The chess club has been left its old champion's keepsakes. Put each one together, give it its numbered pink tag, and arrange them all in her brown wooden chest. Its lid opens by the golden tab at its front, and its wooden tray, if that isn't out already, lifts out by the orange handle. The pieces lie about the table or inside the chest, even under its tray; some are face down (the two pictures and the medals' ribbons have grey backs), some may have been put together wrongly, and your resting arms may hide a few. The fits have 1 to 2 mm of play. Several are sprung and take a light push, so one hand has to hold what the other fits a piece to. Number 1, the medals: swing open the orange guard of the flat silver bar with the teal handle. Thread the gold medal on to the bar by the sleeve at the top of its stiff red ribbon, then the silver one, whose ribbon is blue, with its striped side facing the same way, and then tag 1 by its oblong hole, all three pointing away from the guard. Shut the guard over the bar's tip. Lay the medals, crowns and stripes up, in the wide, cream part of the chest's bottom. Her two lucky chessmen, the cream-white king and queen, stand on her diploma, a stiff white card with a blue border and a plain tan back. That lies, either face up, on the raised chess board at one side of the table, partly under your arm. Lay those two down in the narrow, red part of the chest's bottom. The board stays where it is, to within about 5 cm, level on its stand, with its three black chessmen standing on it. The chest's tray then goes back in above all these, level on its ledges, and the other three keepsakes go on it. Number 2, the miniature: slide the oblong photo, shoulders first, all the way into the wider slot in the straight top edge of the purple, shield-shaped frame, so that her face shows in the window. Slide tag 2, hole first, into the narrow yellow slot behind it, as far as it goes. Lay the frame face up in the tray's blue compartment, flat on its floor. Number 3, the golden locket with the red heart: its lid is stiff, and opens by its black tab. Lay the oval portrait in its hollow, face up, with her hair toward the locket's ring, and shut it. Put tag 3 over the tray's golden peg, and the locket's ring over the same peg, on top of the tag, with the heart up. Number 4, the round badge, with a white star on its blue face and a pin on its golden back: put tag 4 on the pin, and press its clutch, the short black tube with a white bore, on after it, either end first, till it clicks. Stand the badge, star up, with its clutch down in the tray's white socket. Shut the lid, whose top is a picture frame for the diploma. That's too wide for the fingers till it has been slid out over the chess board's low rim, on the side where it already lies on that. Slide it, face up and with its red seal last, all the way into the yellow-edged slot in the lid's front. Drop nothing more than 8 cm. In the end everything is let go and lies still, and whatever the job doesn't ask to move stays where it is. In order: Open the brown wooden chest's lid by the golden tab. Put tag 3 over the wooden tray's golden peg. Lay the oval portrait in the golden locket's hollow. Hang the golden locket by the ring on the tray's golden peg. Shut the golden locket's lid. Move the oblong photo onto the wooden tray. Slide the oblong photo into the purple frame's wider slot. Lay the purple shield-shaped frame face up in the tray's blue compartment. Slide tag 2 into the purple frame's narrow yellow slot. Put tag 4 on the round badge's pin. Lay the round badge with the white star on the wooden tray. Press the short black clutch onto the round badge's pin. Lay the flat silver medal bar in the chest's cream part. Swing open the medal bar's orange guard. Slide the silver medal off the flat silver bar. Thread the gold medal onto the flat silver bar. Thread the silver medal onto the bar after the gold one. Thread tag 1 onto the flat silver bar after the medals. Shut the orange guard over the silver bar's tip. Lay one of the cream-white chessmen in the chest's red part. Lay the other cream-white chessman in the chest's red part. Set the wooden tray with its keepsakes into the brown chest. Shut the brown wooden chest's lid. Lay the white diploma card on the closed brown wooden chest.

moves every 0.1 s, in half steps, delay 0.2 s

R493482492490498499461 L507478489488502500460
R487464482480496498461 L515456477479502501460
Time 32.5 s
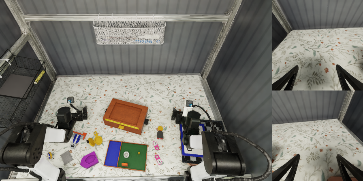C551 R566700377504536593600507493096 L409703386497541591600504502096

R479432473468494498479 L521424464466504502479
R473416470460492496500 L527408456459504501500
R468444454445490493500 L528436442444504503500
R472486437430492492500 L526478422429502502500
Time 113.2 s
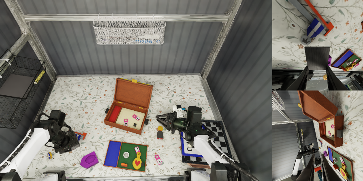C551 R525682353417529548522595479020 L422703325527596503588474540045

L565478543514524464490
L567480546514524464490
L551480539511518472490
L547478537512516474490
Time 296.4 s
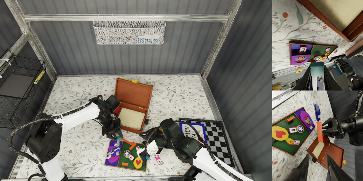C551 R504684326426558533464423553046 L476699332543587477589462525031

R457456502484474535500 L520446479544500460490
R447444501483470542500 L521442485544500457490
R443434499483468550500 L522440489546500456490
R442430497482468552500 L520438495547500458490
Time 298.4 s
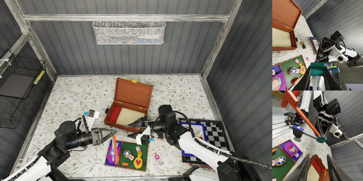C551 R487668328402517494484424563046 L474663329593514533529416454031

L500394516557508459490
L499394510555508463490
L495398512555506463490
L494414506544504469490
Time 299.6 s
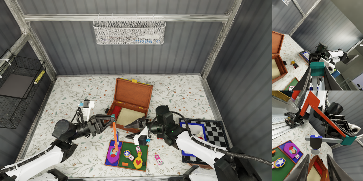C551 R484670328402518494483425564046 L475649335594481528507430429031

R492494502 L498486497507498496490
R494494501 L499490498
R495494499 L498496501
R495494499
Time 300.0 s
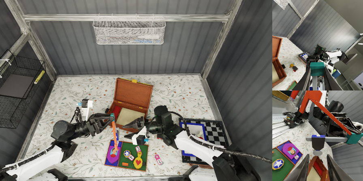C551 R484670328402518494483425564046 L474647335594478527506433426031

R496496500
R498496501
hold
hold
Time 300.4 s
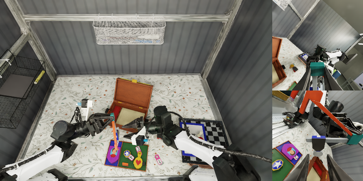C551 R483669328402517495483425564046 L474646335593477528506433426031

hold
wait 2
R497494495494490506500
R494490490487480513500
R486494488488480512500
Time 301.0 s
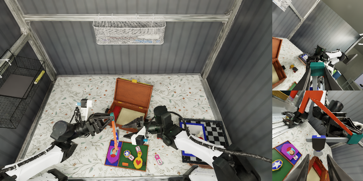C551 R483669328402517495484425564046 L474646335593477528506433426031

R481498488492484510500
R487494489497490506500
R485494490500494504500
R484496493
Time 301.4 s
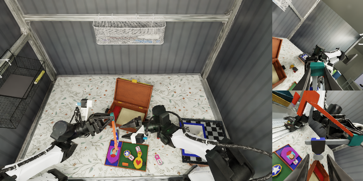C551 R480669327402512488483427566046 L474646335593477528506433426031

R483502494
R483508499
R482510501
R483510503
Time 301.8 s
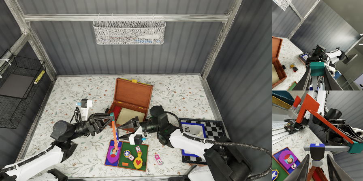C551 R478668325402510485482426565046 L474646335593477528506433426031

R488508503
R493506504
R496506505
R499506505
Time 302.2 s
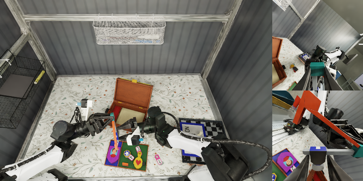C551 R475668325402510485482426565046 L474646335593477528506433426031

R498508504
R499508503
R499506503
R501504502
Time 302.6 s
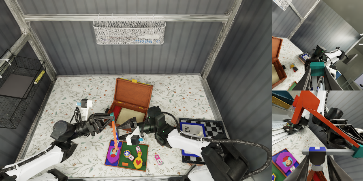C551 R475668325402511485482427566046 L474646335593477528506433426031

hold
hold
R500502500497500499460
R500502500497500499460
R500502500499500498468
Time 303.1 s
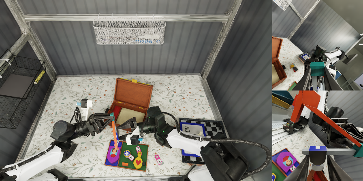C551 R475669326402511485482427566033 L474646335593477528506433426031

R500502500500500500468
R500502500500500500468
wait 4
R502502499 L500498500
R501504497499498498490 L499496503502500499490
R503508494 L499494503
R503512489 L499494503502498499490
R504516486496498498490 L499492503
R505516485 L499492503
R506520483 L499494503
R507524480 L499492503
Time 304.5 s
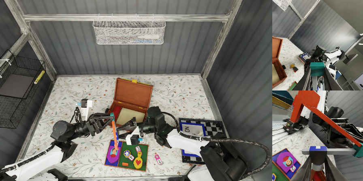C551 R475669326402511485482427566033 L474646335593478528506433426031

R507524480 L499492503
R507524480 L499492503
R507522480 L499492503
R507522480 L499492503
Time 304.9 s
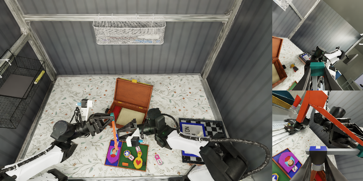C551 R476671324402511485482427566033 L474647335593478528507433426031

R507522477 L499492503
R507522477 L498492501
R507522477 L498492501
R507520477 L500492500
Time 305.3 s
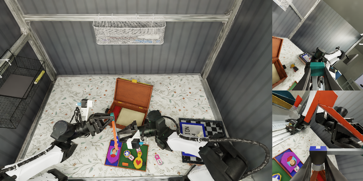C551 R476673322402511485482428567033 L474647335593478529507433426031

R507522477 L500492500
R507520477 L500492500
R507522477 L500494500
R507520477 L500496500
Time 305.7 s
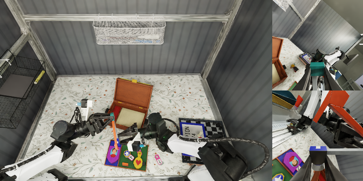C551 R477675321402511485482428566033 L474646335593478529507433426031

R505518481
R505518481500500500490 L502498499
R507518480 L502500499500502500490
R507520480
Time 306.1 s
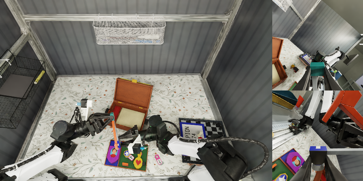C551 R477676319402511485482428567033 L474646336593478529507433426031

R505518481
R504516484502502499490 L502512496
R505514485 L503516498495504503490
R505512488 L503516498495504503490
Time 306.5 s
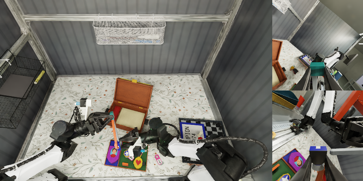C551 R477678317402511485481428567033 L474644335593476529506435424031

R505504492 L503516498495504503490
R506500494 L502514496495504503490
R505502492 L501512495
R505502492 L502510496
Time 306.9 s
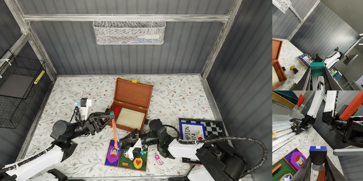C551 R477680316402512486481428567033 L474645336593476529506434425031

R505500492 L502510496
R502496496 L501510497
R501494497 L500510500
R501494497 L500508500
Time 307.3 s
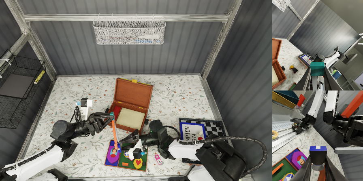C551 R478681316402512485481429567033 L474645335593476528506434425031

R500496500 L500506500
L500504500
hold
hold
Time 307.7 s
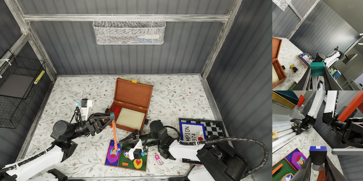C551 R478680315402512485482428567033 L474646335593477528506433426031

hold
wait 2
R518506503494506497490 L498498492510496497490
R535512505488514491490 L497496483518492494490
R560520507479524484490 L495494473532484491490
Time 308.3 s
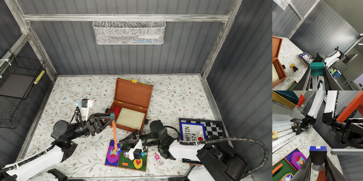C551 R478680315402511485482427566033 L474647335593478528506433426031

R573528513471532478490 L494482466544480488490
R579542516462536471490 L489474465552474486490
R581554515456536468490 L486468469555472484490
R582566512449536465490 L486466480545476485490
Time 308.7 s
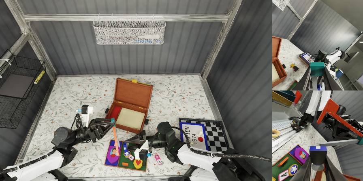C551 R488678317401514498489430570033 L475650329592474529508441420031

R583572507446536464490 L487464494532482488490
R580574501445536465490 L489468504522486489490
R581574499443536466490 L491478505515490494490
R576570499444536468490 L495484503511492496490
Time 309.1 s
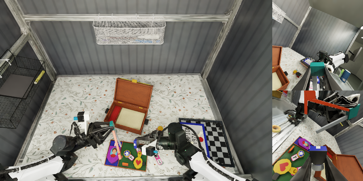C551 R500681320405526515497441581033 L474648326589465530512453412031

R573564498447536469490 L498488504508494498490
R569550499452536470490 L498490504505496497490
R566538498455534471490 L498494501
R562536498458534472490 L500494500
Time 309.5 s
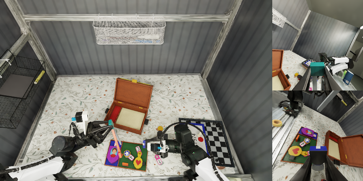C551 R512690322414543526508460591033 L473647327587463532514456411031

R559536498459534473490
R556538497459536473490
R555536498459538473490
R551532500459538473490
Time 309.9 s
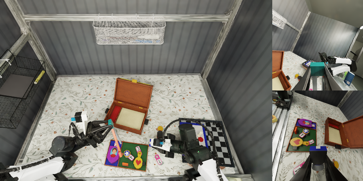C551 R521694323425558533520472594033 L473646327587462532514457411031

R549532504458540476490
R546532503458542476490
R543530502460544475490
R537526504462544476490
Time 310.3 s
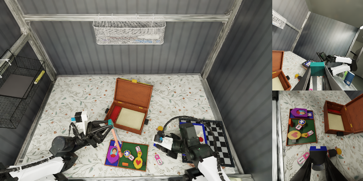C551 R527699324439572534533484593033 L473646327587462532514457411031

R534524506462544476490
R531526505462546476490
R529524506464546475490
R526524505464546475490
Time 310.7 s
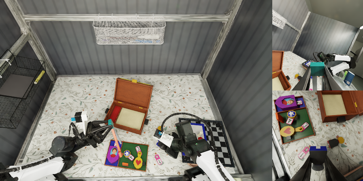C551 R532703325455584531549494587033 L473646327587462532514457411031

R525522506466546474490
R520520507469546474490
R519520505468546473490
R518522503466548474490
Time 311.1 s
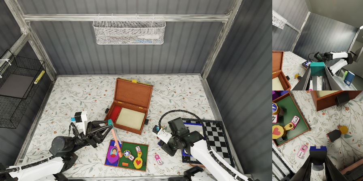C551 R534708326472593523564500577033 L473646327587462532514457411031

R517522501466548474490
R515526498469544474490
R516530495470542476490
R514532492477530481490
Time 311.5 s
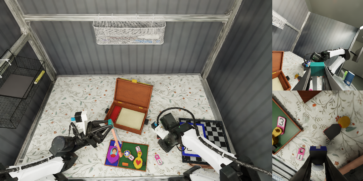C551 R534712328486598513578503562033 L473646327587462532514457411031

R513528490486520488490
R511522491492512491490
R509522492494508494490
R511528487491506493490
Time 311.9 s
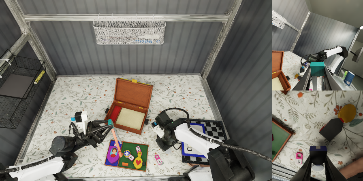C551 R535716329493599508585502553033 L473646327587462532514457411031

R510532482490504494490
R510530482490504494490
R510526482491502493490
R510520482491502493490
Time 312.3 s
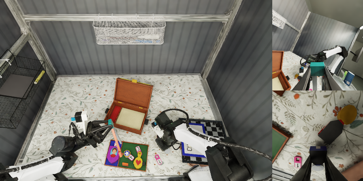C551 R535718329493599508585502552033 L473646327587462532514457411031

R510516482491502493490
R510514482490502494490
R512514481490504494490
R511514479489502493490
